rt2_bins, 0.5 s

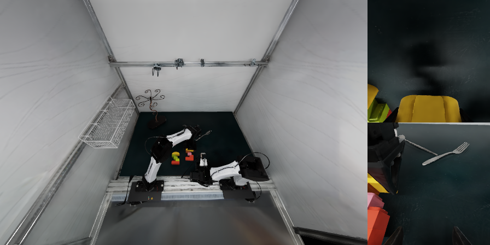R 169 -82 68, 91 0 -42, 0 -100 0, 55. L 246 5 62, -14 -2 -99, -9 -100 4, 63. Camera -133 65 886, 64 -1 -77, -2 -100 0

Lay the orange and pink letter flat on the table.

0 128 128 128 128 128 128 107 128 128 113 128 131 133 192
